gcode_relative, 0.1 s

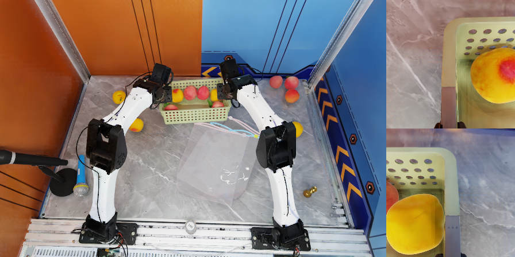R 561 -127 130, 55 3 -83, 9 -100 3, 11. L 538 155 125, 56 4 -83, 9 -100 1, 11. Camera -99 -11 933, 51 3 -86, 3 -100 -1

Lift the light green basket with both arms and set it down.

T1 G91 G1 X-10.8 Y-1.2 Z1.9 A-0.5 B3.0 C0.0 S0.0
T2 G91 G1 X-10.8 Y-1.4 Z1.4 A-0.4 B2.9 C0.0 S0.0
